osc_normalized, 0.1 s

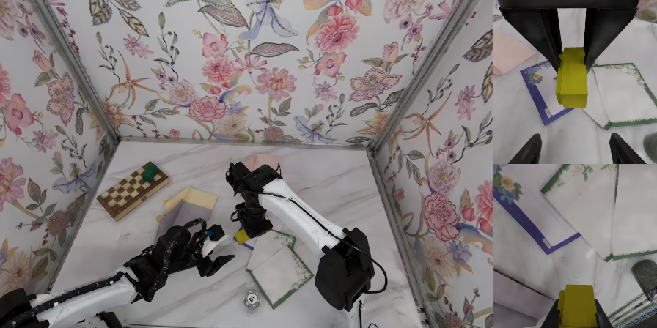R 281 -42 135, -7 8 -99, -86 -50 2, 27. L 234 29 119, 44 -76 -48, -86 -51 2, 64. Camera -41 -37 861, 62 2 -78, 5 -100 1

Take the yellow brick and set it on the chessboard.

[0.000, 0.000, 0.000, 0.000, 0.000, 0.000, 0.67, 0.014, -0.028, 0.000, -0.003, -0.004, 0.002, -0.35]
